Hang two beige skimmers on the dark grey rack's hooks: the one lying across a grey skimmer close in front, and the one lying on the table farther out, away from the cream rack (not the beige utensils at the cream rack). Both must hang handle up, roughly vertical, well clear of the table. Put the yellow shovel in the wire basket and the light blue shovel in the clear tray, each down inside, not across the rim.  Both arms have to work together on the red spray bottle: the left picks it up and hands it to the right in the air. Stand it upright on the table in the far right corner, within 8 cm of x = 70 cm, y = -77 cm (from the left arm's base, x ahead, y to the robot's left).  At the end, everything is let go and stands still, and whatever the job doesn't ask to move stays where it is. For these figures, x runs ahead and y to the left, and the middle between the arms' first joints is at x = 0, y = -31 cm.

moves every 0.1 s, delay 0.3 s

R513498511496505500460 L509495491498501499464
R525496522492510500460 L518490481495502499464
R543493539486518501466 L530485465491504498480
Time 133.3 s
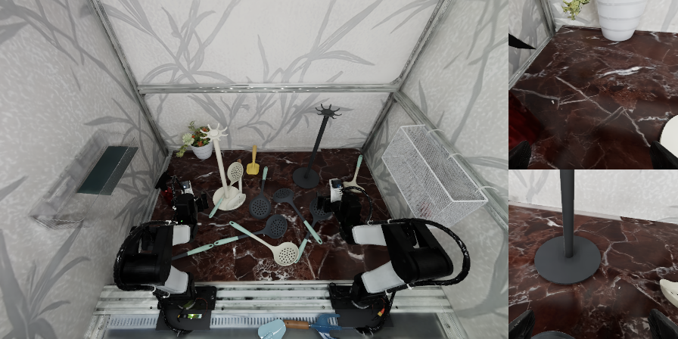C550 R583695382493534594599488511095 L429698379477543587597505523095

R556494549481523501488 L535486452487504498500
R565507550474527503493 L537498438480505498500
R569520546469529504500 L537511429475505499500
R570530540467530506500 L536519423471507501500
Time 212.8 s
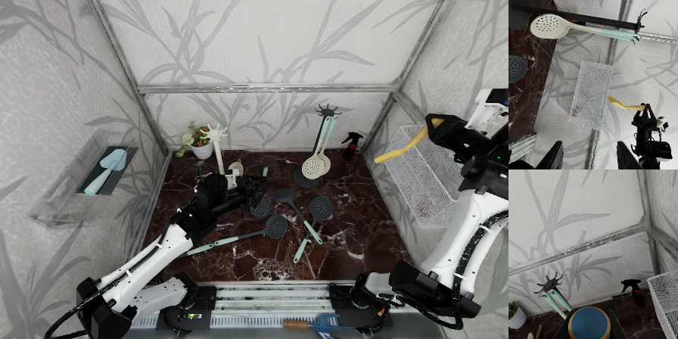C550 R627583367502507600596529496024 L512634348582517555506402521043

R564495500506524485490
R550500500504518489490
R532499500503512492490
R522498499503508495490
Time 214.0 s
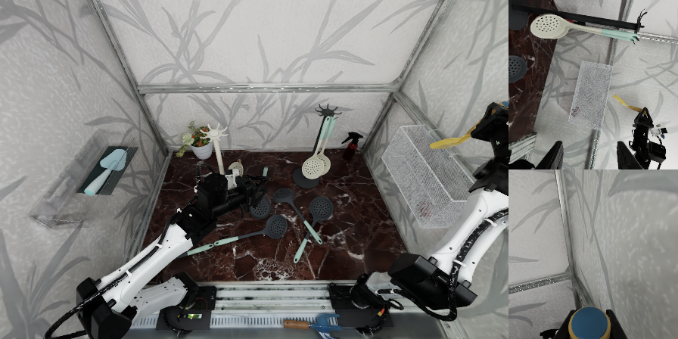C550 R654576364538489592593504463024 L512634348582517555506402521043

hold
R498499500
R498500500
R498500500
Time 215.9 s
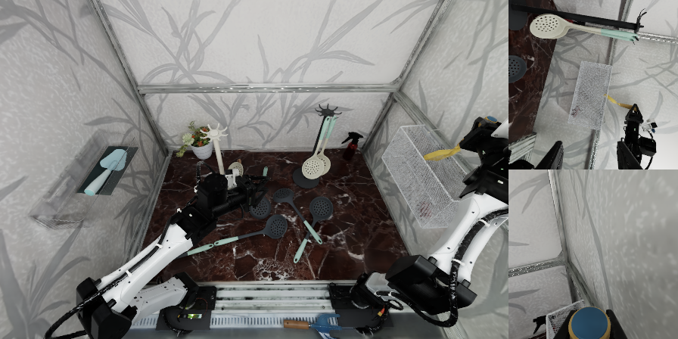C550 R655590367538498592592502462024 L512634348582517555506402520043

R507561533475502501490
R506556529476502500490
R503545525479502499490
R502531520482502498490
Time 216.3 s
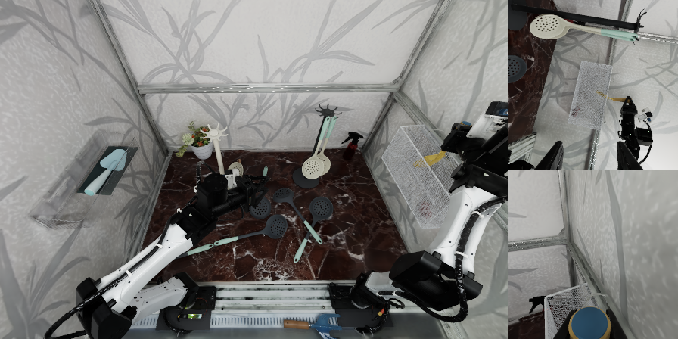C550 R654605377537516592593494464024 L512634348582517555506402520043

R502523518484502497490
R502520517485501498490
R501520516485501499490
R500517512488501499490
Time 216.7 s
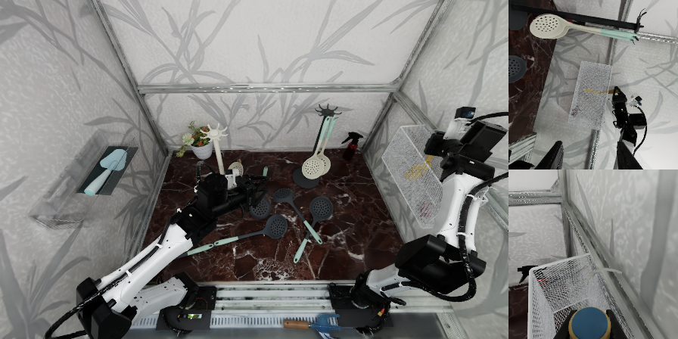C550 R654618385537534586593487465024 L512634348582517555506402520043

R499514508490501500490
R499508503493501500490
R500501502496500499490
hold
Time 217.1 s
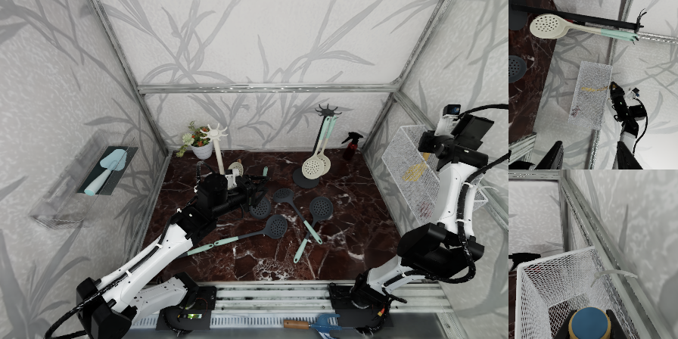C550 R655624390538544582593482467024 L512634348582517555506402520043

R498499502
R498499502
R498498502
R499499502
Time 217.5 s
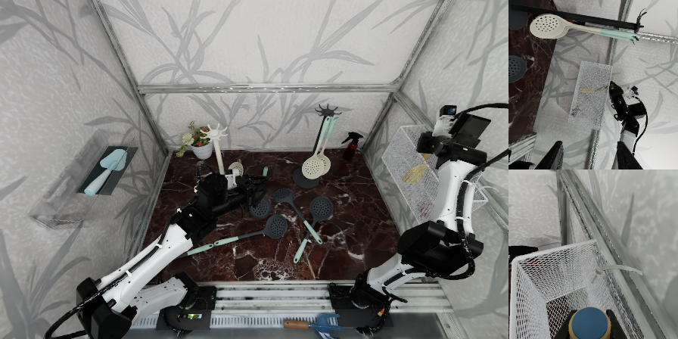C550 R655625390538546580592481467024 L512634348582517555506402520043

R499499502
hold
hold
hold
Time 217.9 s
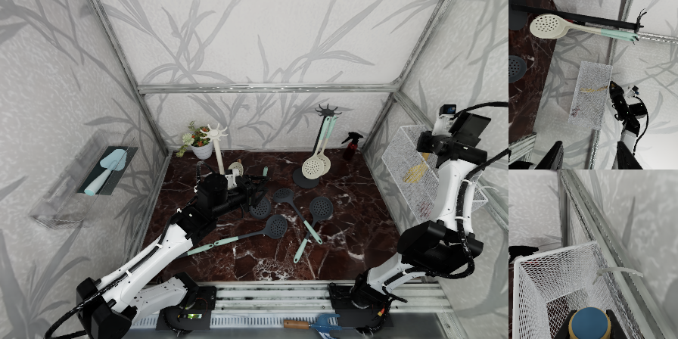C550 R655624390538546580592480467024 L512634348582517555506402520043

hold
hold
R500499500501500500516
R501500500501501500516
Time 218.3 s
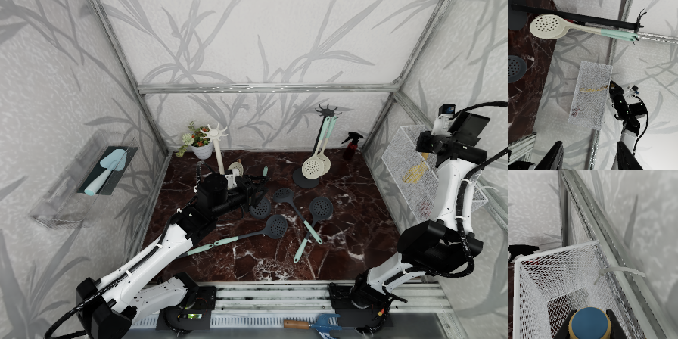C550 R654625390538547580593480468024 L512634348582517555506402520043

R500500500501500500515
hold
hold
hold
R500501498
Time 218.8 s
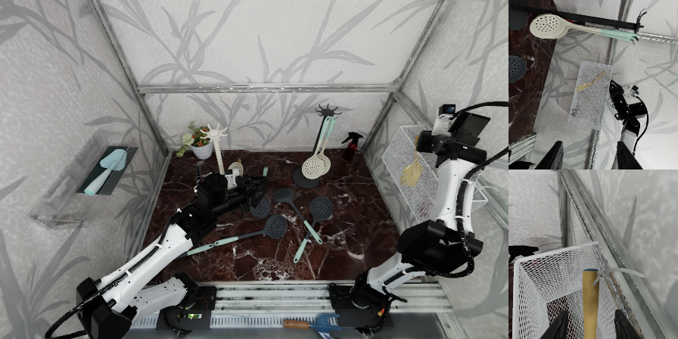C550 R655624390538546580592480467039 L512634348582517555506402520043

R499501497
R497495490
R495489484499501501500
R487480474
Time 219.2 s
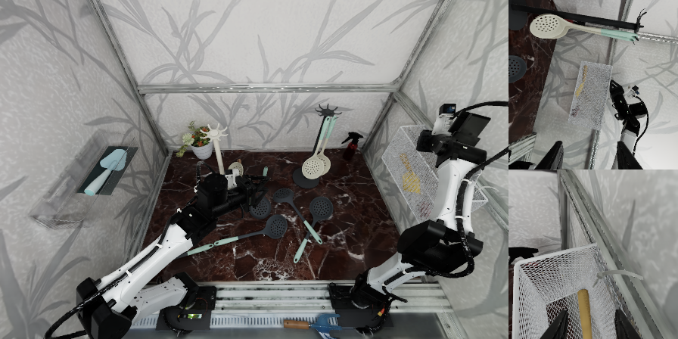C550 R655624391538545580592480467039 L512634348582517555506402520043

R479470467
R472460460
R467457458
R470469465
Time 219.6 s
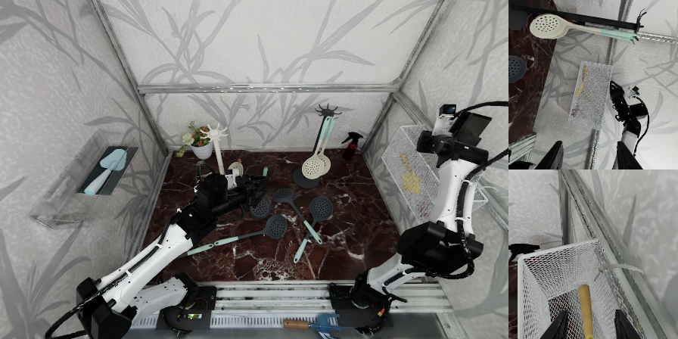C550 R653622387538547580593480468039 L512634348582517555506402520043

R477482472498501502500
R488498482496501503500
R495505490496501504500
R497505493497501503500
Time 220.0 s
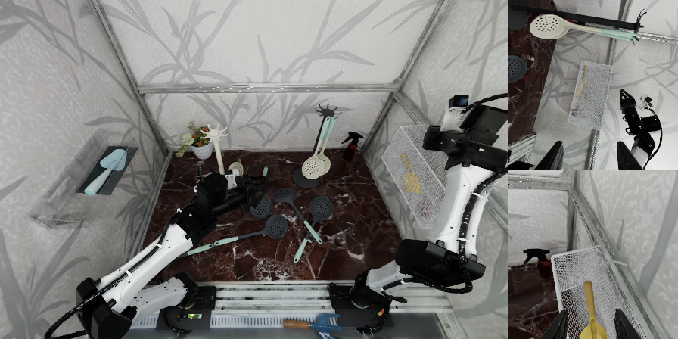C550 R644608377539542582592479468039 L512634348582517555506402520043

R498502494498501502500
R498501495
R498500496
R499499496
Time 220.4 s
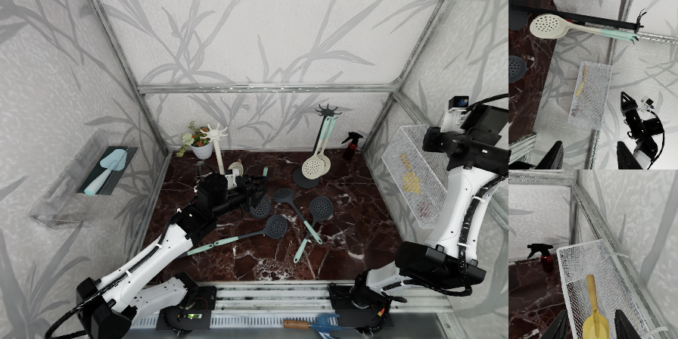C550 R643609376538545581592479468039 L512634348582517555506402520043

R499498497
hold
hold
hold
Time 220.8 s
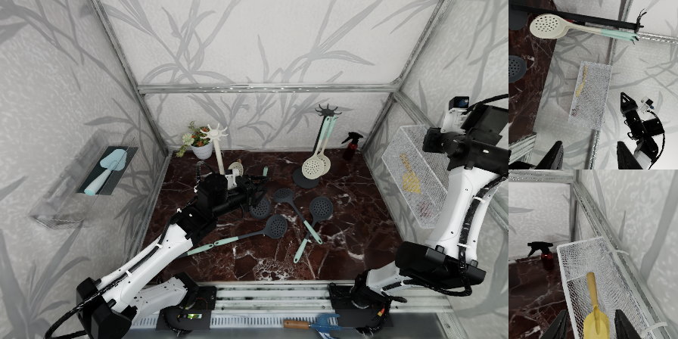C550 R642609375538546580592480468039 L512634348582517555506402520043

hold
hold
hold
hold
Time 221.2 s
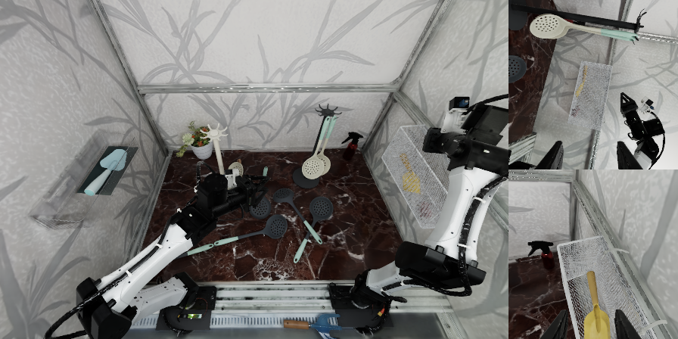C550 R642609375538547580592480468039 L512634348582517555506402520043

hold
hold
hold
hold
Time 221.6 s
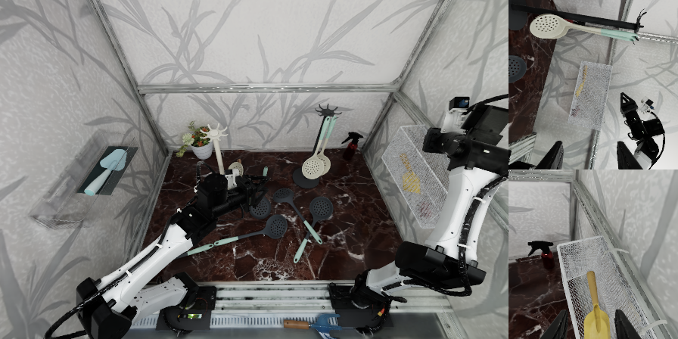C550 R642609375538547580592480468039 L512634348582517555506402520043

hold
hold
hold
hold
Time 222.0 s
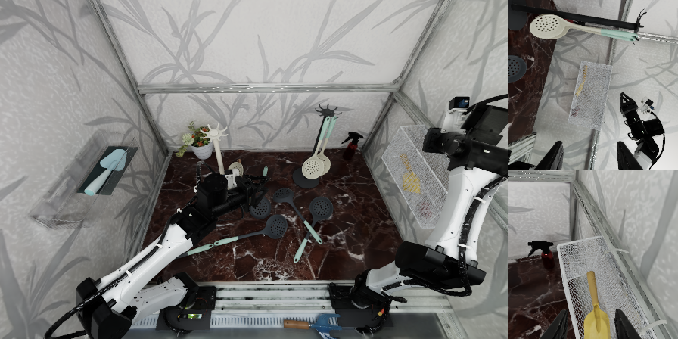C550 R642609375538547580592480468039 L512634348582517555506402520043

done
